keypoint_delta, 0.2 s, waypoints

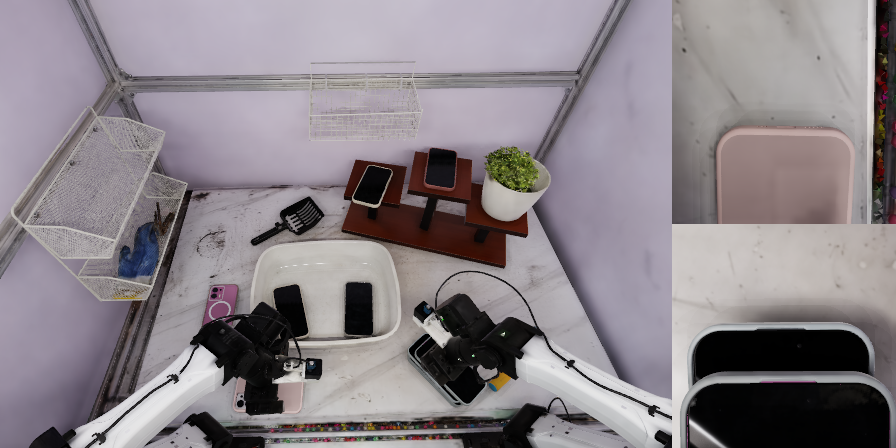R 222 813 298, -22 94 28, 77 -1 64, 75. L -115 802 231, 29 96 0, -1 1 -100, 88. Camera 878, 0 77 64, 100 0 0

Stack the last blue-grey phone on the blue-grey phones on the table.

R494503508500495508480499496 L500500500499500495500500504
